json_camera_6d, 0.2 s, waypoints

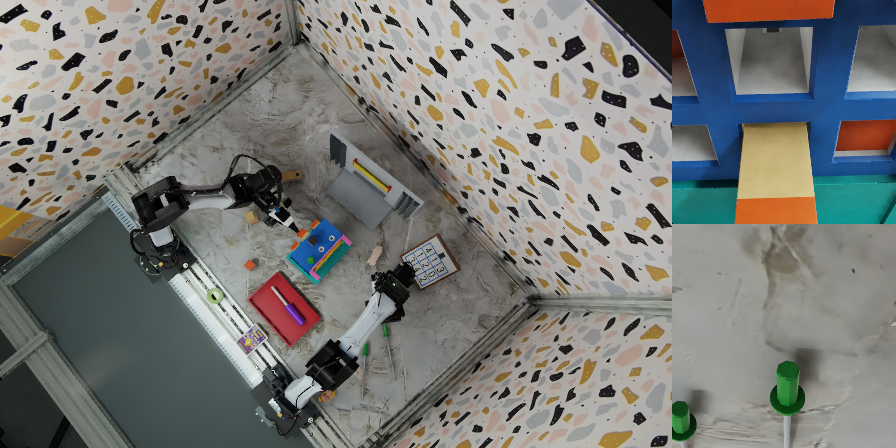R 144 286 1404, 7 55 83, 98 -18 4, 35. L -121 16 1421, 69 69 22, -68 72 -12, 0. Camera 1508, 0 -16 -99
{"right": {"position": [0.144, 0.286, 1.404], "rotation": [-0.170, -0.816, 0.552, 0.983, -0.180, 0.037], "gripper": 0.035}, "left": {"position": [-0.121, 0.016, 1.421], "rotation": [0.245, 0.070, -0.967, -0.684, 0.719, -0.121], "gripper": 0.000}}

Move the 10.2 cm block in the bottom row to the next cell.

{"right": {"position": [0.144, 0.286, 1.404], "rotation": [-0.171, -0.816, 0.552, 0.983, -0.181, 0.037], "gripper": 0.036}, "left": {"position": [-0.116, 0.018, 1.422], "rotation": [0.253, 0.081, -0.964, -0.673, 0.730, -0.116], "gripper": 0.000}}
